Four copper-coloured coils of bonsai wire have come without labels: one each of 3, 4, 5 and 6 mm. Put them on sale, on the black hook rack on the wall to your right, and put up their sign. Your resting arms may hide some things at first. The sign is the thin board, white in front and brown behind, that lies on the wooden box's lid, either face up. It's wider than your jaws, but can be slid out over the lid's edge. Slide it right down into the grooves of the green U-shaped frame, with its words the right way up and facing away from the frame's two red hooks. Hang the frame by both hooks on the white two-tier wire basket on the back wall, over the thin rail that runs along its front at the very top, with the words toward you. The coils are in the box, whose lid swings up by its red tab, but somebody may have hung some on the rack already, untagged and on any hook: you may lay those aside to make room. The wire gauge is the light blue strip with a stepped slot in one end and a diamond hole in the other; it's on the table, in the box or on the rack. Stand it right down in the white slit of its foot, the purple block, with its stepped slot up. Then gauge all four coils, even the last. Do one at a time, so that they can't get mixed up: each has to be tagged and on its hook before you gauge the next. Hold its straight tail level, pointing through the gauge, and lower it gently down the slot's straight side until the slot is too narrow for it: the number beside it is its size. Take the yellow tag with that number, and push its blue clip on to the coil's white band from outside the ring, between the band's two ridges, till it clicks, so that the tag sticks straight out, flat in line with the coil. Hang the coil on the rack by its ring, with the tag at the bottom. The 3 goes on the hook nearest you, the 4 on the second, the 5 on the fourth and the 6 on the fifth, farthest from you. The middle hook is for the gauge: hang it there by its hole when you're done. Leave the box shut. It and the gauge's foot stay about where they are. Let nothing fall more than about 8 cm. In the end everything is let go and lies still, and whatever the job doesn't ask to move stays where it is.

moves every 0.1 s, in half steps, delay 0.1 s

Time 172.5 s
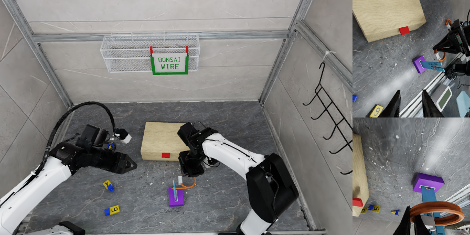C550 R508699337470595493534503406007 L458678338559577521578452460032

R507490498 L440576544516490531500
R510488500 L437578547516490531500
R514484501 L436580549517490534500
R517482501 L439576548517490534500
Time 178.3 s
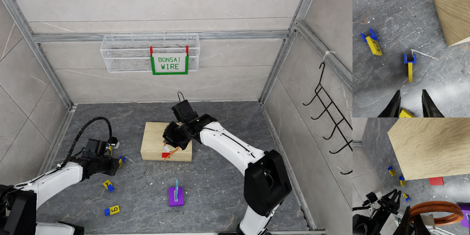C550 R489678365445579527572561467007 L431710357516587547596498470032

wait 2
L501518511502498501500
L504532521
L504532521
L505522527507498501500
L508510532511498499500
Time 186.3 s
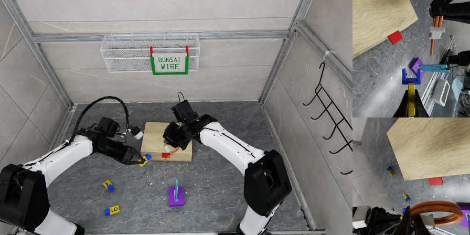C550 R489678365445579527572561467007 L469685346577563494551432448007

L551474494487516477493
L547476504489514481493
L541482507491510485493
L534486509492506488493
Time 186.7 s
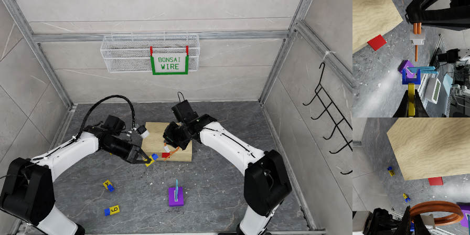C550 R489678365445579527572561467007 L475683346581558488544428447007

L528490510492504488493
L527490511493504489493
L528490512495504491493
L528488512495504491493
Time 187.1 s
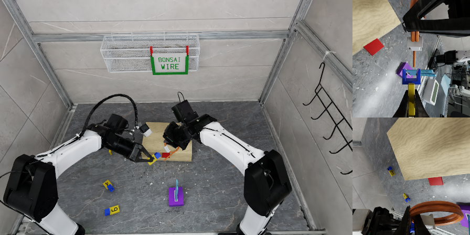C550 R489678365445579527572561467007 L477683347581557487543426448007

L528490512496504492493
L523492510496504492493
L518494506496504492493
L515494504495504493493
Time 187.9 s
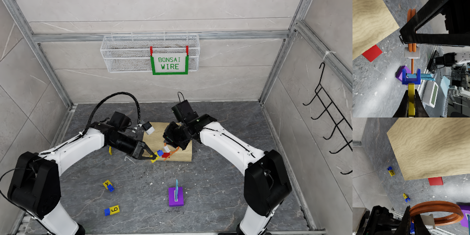C550 R489678365445579527572561467007 L479682349582556487542426448007

L508496496497504495493
L502494497
L501496498
hold
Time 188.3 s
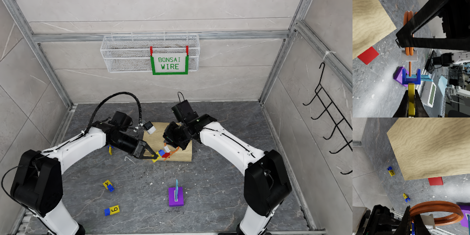C550 R489678365445579527572561467007 L481681349583553485539424448007

hold
hold
hold
hold
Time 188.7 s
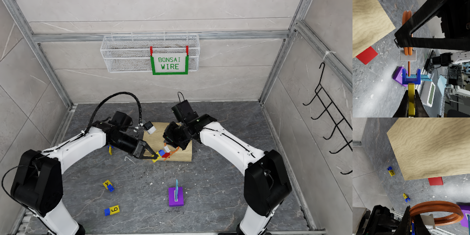C550 R489678365445579527572561467007 L481681349583553484539424449007

hold
L500504503
L503504505500498500493
L506506505500496500493
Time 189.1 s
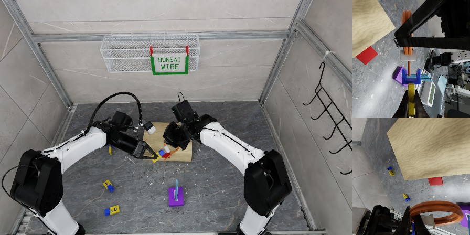C550 R489678365445579527572561467007 L481682349583553484539424448007

L508504506
L508504506
L506506505
L503506505
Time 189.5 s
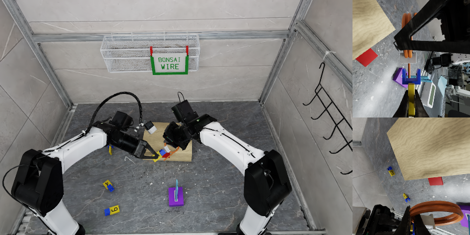C550 R489678365445579527572561467007 L481681349583553485539424448007

L503506505
L503506505
L505504504
L505502504
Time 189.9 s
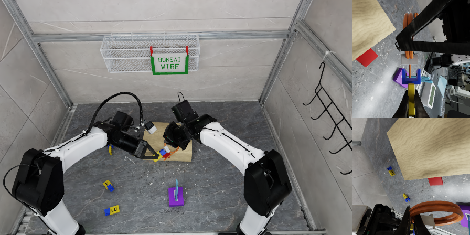C550 R489678365445579527572561467007 L482682349583553485539424449007

L503502505
L502502504
L500502503
L499504502
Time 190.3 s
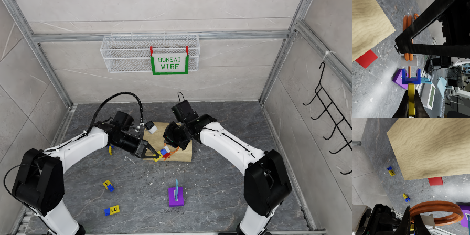C550 R489678365445579527572561467007 L482681350584553485539423449007

L499504502
L497504500
L498504499
L498504499
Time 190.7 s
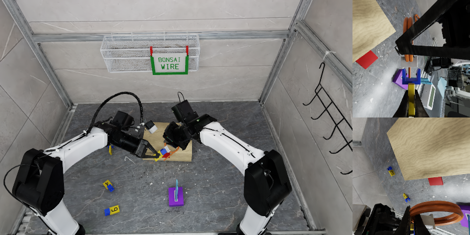C550 R489678365445579527572561467007 L482682350584553486539424449007

L498504499
hold
hold
R498500499
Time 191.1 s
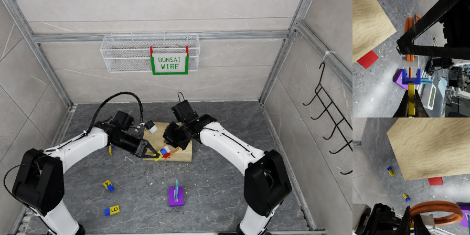C550 R489678365445579527572561467007 L482682350583553486540424449007

R497500498
R494500495500498500494
R494500495
R491500493
R489500491500496500494
R487500490
R489500491
R491500493
R494500495
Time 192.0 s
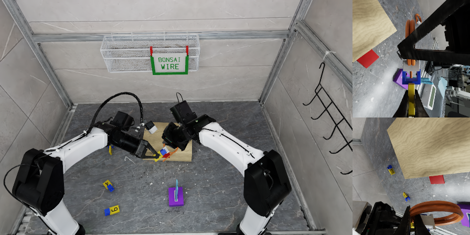C550 R488678364445579526572561468007 L482682350583553486540424449007

R497500498
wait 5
R495500496499498502494
R493500492499496502494
R489500488499494502494 L502498501503498500493
R486500486498494503494 L500496503
R484498485498492503494 L501494506504498498493
R481496482496492505494 L503492510507498498493
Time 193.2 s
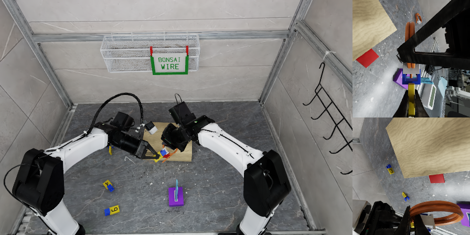C550 R488679363445580526573560468007 L482683350583553485540424449007

R478494480496490505494 L504490511508498496493
R476494476495488506494 L503488512508498496493
R479494478495490506494 L504488511507498498493
R479494478495490506494 L503488512507498498493
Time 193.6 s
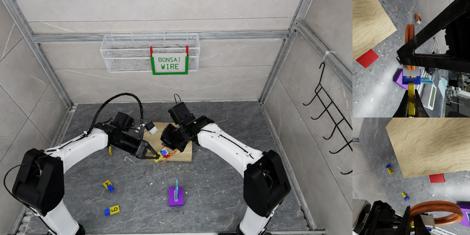C550 R487679363446580526574560469007 L482683350583553485540424449007

R479494478495490506494 L503488512507498498493
R479494478495490506494 L504488511507498498493
R479494478495490506494 L504488511507498498493
R479494478495490506494 L504488511507498498493
R481494479495490506494 L504488511507498498493
R479494481495490506494 L504488511508498496493
R481494482495490506494 L503488512508500496493
R490496490496494505494 L501490508507500498493
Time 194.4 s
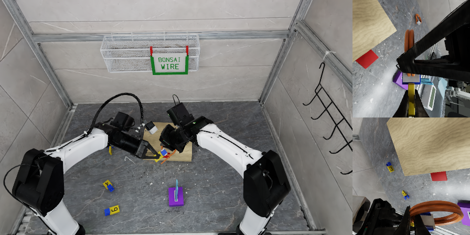C550 R486679362445580525574560470007 L482682350584553486540424449007

R490496490496494505494 L501490508507500498493
R490496490496494505494 L501490508507500498493
R490496490496494505494 L501492508507500498493
R492496491496496505494 L501492508507500498493
R492496491495496503494 L502492507507500498493
R493496489495496503494 L502492507507500498493
R493496489495496503494 L502492507507500498493
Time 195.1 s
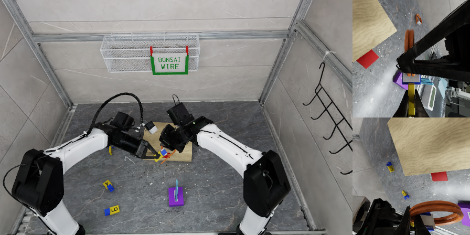C550 R486678362444579525574561471007 L482682350583553487540424449007

R493498489495496503494 L502494507505502497493
R493500489495496503494 L505494507505502497493
R493498489495496503494 L505494507505502497493
R493498489495496503494 L505494507505502497493
R493500489495496503494 L502494507505502497493
R493500489495496503494 L503494505505502497493
R493500489495496503494 L505494507505502497493
R497498495496498502494 L503496502502502497493
R500500500499500502494 L500498500501502498493
R505500504500502500494 L500500497498502499493
R506500505 L499502494
R503500505 L499502494
R505500504 L501500496
R505500504 L501500496
R505500504 L501500496
R505500504 L501502496
R505500504 L501500496
R505500504 L501500496
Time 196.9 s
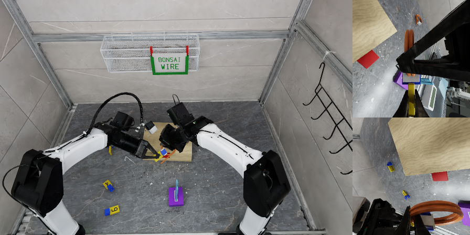C550 R486678362444579525574561471007 L482682350583554487540424448007

R503500505 L500500497
R503500505
R503500505 L500502497
R503500505 L501502496
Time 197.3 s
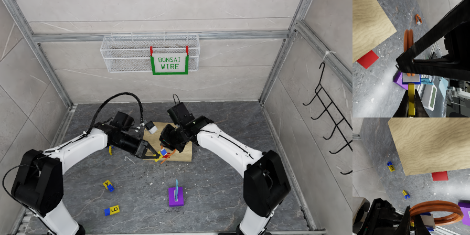C550 R486678362444579524573561470007 L482682350583553486540424448007

R503500505
R503500505
R502500504 L500502497497500500523
R502500504 L500502497497500500523
R505500507 L500502497497500500518
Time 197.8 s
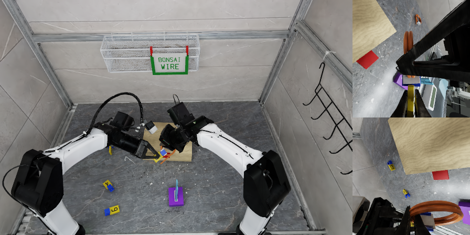C550 R484678360441578521573562471007 L483682350584553487539425447028

R515502517505508494494 L497504495495498503500
R518504522506510492494 L497506495495498503500
R517504521506510492494 L497506495495498503500
R515502517505508494494 L497506495495498503500
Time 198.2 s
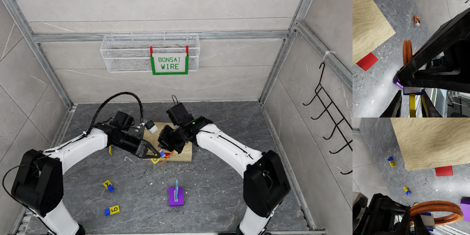C550 R484678360442578521573562471007 L483681350584552487538425447029

R510502513504506495494 L497506495495498503500
R507500508 L480496497495498503500
R503500505 L462484500495498503500
R502500504 L439468503
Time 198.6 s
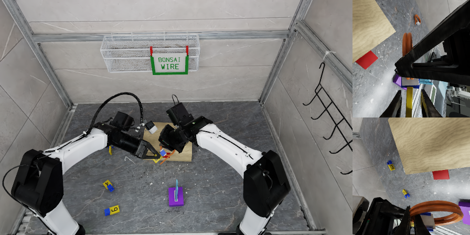C550 R485678361444579524574561471007 L481682350583553486540424449029

L426452503503498502500
L437454493
R529496505499508492494 L455462467505496509500
R559492509499514482494 L471470446509488515500
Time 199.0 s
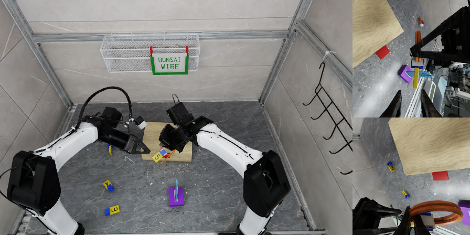C550 R486678362445580525574561470007 L471677352583555489544425451029

R574490510500518477494 L476478443511484519500
R586486507501520473494 L477490446510478523500
R593480502501520470494 L478500457510474526500
R587474500501518473494 L476510466507472526500
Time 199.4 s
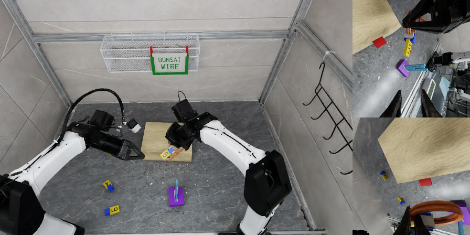C550 R497679365458586528577550460007 L468672342579561499553431450029

R591466501504518472494 L475508467509470527500
R597468500504518470494 L472504470510468529500
R591474495504516470494 L474506472510470526500
R595474496502518468494 L479508488507476521500
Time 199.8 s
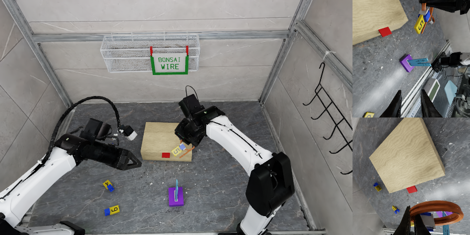C550 R510676368473591532578540452007 L465670334571570510565440453029

R599474494502518466494 L482514504503482515500
R593472495502518468494 L486518512501486511500
R599474497503518467494 L490518510501490508500
R601476495502520466494 L492516507501494506500
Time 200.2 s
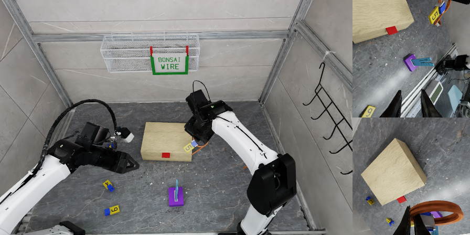C550 R522674369489593534577530443007 L464670334568572515570443457029

R595476496500518467494 L495512506501496506500
R598474496500518467494 L498508506
R601478495499520463494 L499504504
R595486493497518465494 L500502503
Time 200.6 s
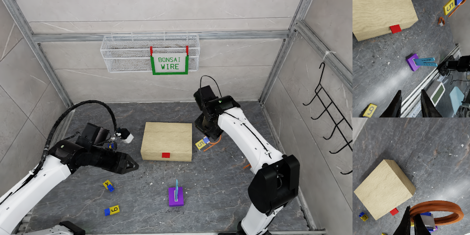C550 R535670371505593536573521435007 L463672334565574515572445458029

R598486496496518463494
R599490497494520462494
R594492498493518464494
R597494497493520461494
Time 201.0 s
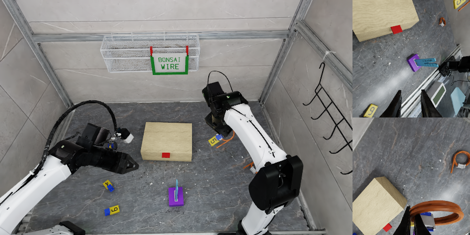C550 R549667373521591535567512427007 L463672335565574516572445458029

R599492497491520460494
R594490498493520461494
R597488497493520461494
R601486495493520461494
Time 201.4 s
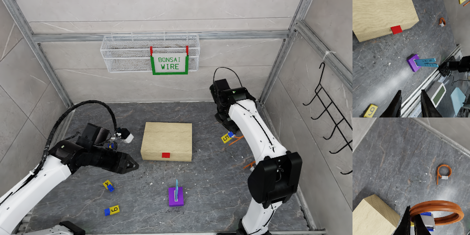C550 R561665375538587531560502420007 L463672335565574516572445458029

R593486495491520463494
R598484496493520461494
R598484496491522460494
R591484495491520460494
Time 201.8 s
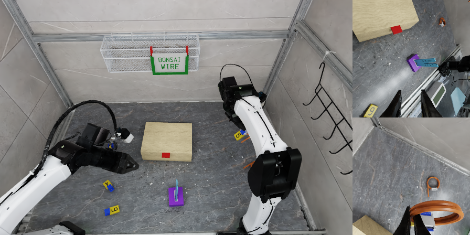C550 R574664377552581525550495414007 L463672335565574516572445458029

R595482496491520460494
R596480495491522460494
R592480494491520463494
R593478495491522460494
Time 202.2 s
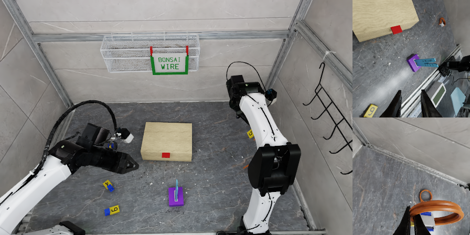C550 R588662379566573518538488408007 L463672335565574516572445458029

R595478496489522459494
R588478496490520461494
R592476494489522459494
R589474494489522459494
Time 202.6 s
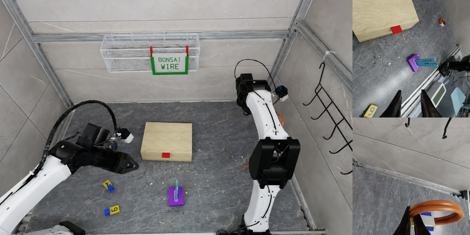C550 R601660380576564509526483405007 L463672335565574516572445458029

R585472496491520460494
R576476494490516467494
R563480491490510474494
R552480493491506480494
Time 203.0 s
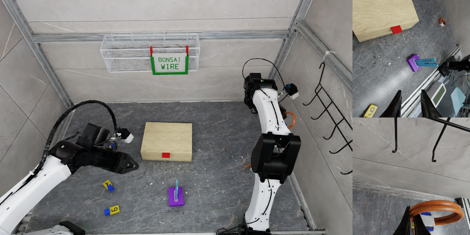C550 R613659381584555501514480403007 L463672335565574516572445458029

R543484494491502483494
R537486496491500485494
R529490495490500487494
R526492493490502487494
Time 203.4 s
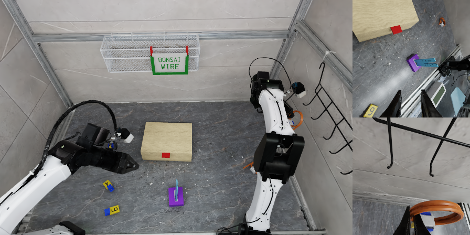C550 R618657381585552501513480403007 L463672334565574516572445458029

R523494490490502487494
R525496491490502487494
R523496490489502488494
R519498489489502488494
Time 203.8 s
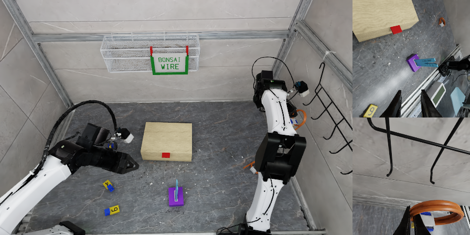C550 R621656382586551501512480403007 L463672334565574516572445458029

R512500489487502490494
R507502488489502491494
R504502488489502491494
R504502488489502491494
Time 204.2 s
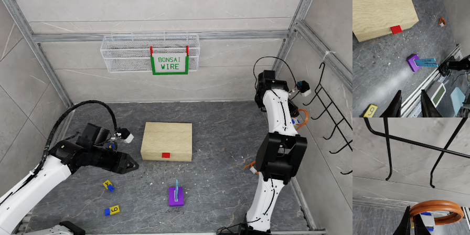C550 R622656382586551501512480403007 L463672334565574516572445458029

R504502488489502491494
R504504488489502491494
R502504491491500495494
R501502496495500496494
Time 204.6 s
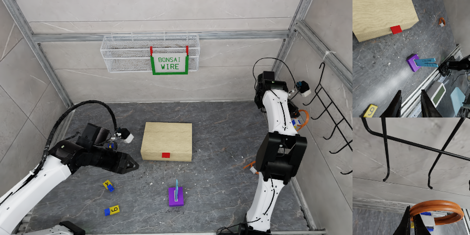C550 R622656380588548498511476404007 L463672334565574516572445458029

hold
hold
hold
hold
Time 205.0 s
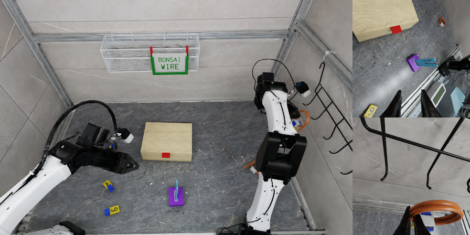C550 R623656380588547497511475404007 L463672334565574516572445458029

R517498501
R537500501
R552500503500502503494
R560498502
R546498506
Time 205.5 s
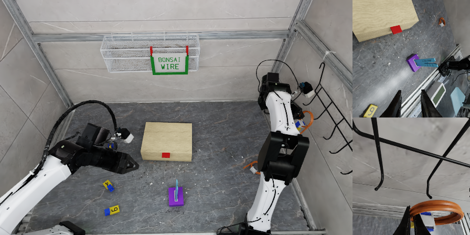C550 R629657379589546494508472404007 L463672334565574516572445458029

R532502515506496505494
R517506521506494505494
R509510520507494508494
R505522517505494507494
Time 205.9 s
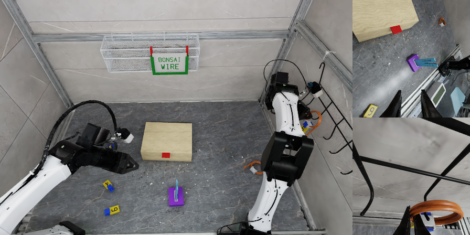C550 R634656379589545495508473404007 L463672334565574516572445458029

R503532512504496508494
R501538511504496508494
R500522513507496508494
R501518511508498506494
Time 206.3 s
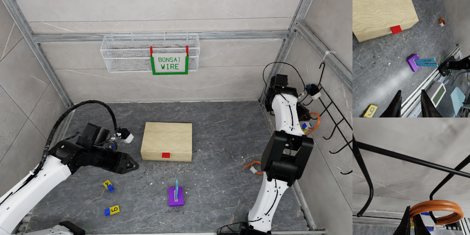C550 R634660379589545495509471405007 L463672334565574516572445458029

R501518511508498506494
R501524508508498506494
R499526507506498505494
R501522508508498506494
